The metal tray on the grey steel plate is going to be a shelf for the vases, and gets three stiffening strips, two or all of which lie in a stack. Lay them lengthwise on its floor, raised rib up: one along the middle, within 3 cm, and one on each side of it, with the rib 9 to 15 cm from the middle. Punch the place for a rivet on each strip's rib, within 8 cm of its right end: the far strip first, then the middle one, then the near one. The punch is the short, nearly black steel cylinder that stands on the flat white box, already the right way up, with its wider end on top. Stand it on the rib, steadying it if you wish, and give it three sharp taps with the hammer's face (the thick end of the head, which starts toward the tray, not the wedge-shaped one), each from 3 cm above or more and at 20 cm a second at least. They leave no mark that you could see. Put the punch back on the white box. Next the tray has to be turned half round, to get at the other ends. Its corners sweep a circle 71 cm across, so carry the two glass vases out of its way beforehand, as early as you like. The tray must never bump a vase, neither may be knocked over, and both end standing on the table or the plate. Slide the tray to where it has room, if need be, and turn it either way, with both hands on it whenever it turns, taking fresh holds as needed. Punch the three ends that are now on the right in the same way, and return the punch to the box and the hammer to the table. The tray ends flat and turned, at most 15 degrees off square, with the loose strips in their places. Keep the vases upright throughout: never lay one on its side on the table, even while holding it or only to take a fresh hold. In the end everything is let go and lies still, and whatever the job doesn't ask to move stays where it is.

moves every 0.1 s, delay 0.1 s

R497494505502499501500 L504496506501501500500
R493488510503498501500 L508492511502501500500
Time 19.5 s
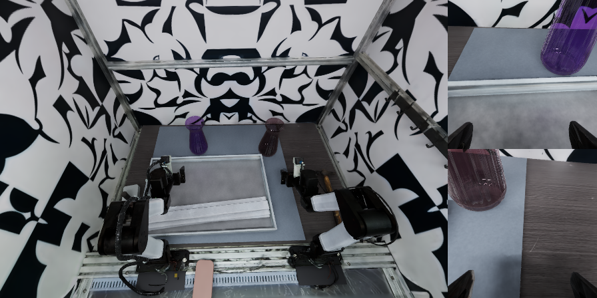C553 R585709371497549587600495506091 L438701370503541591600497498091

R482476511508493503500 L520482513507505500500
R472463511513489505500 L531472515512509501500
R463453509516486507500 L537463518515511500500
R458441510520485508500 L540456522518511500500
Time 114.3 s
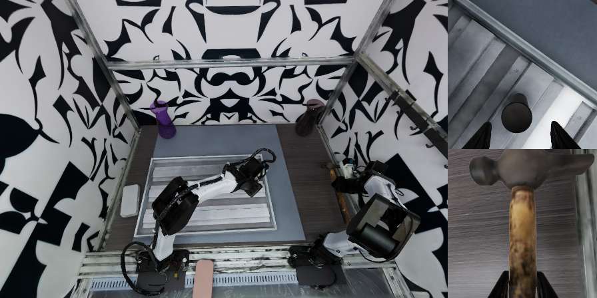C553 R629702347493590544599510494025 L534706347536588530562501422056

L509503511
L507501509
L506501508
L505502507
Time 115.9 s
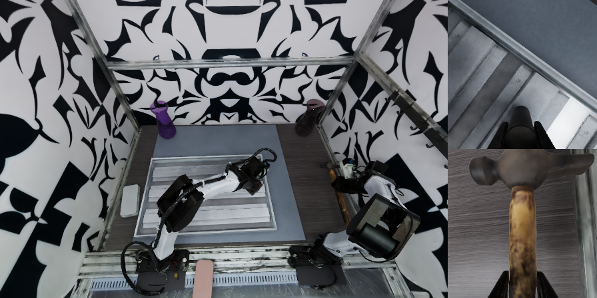C553 R629702347493590544599510494025 L536707350537587532563501423023

L500492500
L500483500
L500475489500504500490
L501467479501507499490
L500471454501511499490
L500471434502513498490
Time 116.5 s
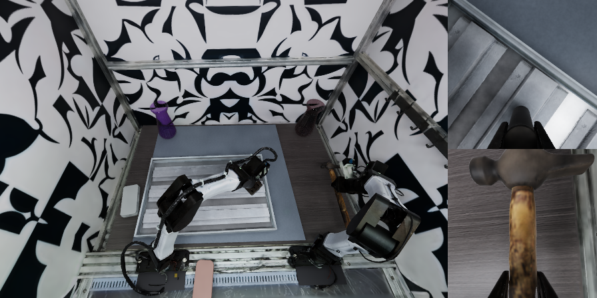C553 R629702347493590544599510494025 L535706349535589530563501422023

L501480423502515497490
L500491425502514497490
L500503451502510497490
L501509471503507496490
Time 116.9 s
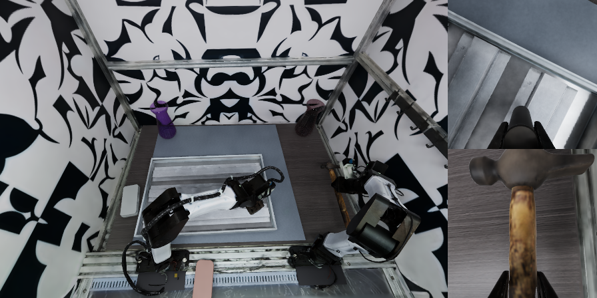C553 R629702347493590544599510494025 L535704324538590522548501412023

L504506491503503494490
L506502498504502493490
L502501498503501496490
L499501497502501498490
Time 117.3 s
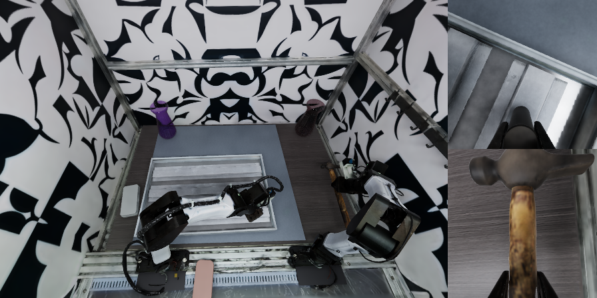C553 R629702347493590544599510494025 L535707320541588522546501411023

L497501496
L497501495
L496501495
L496501495
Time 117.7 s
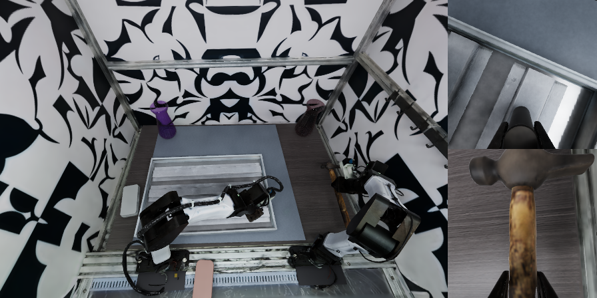C553 R629702347493590544599510494025 L536707321543587523546501411023

L496501495
L496501495
L496501496
L496501497
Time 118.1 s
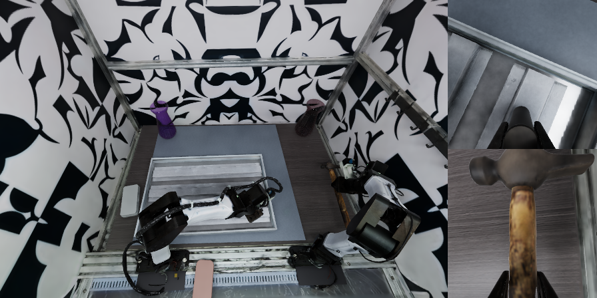C553 R629702347493590544599510494025 L536707320544587524546502411023

L496501497
L497501498
L497501498
L498501499
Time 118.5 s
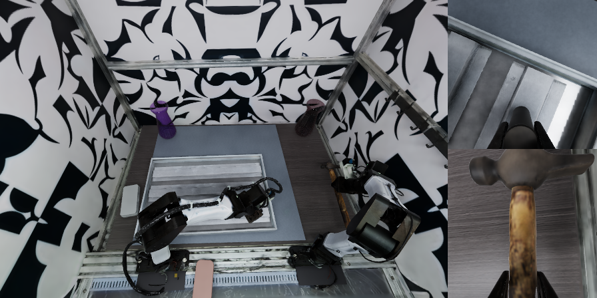C553 R629702347493590544599510494025 L536707320544587524545502411023

L498501499
hold
hold
hold
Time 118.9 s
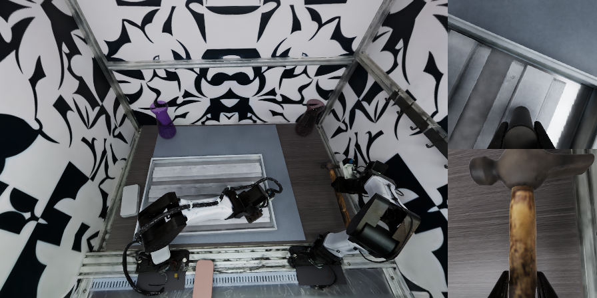C553 R629702347493590544599510494025 L535707320543587524545502411023

hold
R496499499500496498490 L499501500499500500529
R491498499500492495490 L499501500499500500529
R479494498502482490490 L499491499500500500520
R469489498505473484490 L500481500
